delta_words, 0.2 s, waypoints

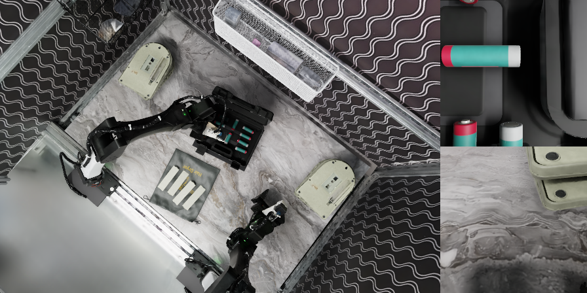R 217 1061 -82, 60 50 63, 67 10 -73, 93. L -35 1073 188, 45 87 -22, -45 0 -90, 13. Camera 1096, 0 99 13, 100 0 0

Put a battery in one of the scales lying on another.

R right 0 L right 2 up 23 away 2 tipaway 0 close 7
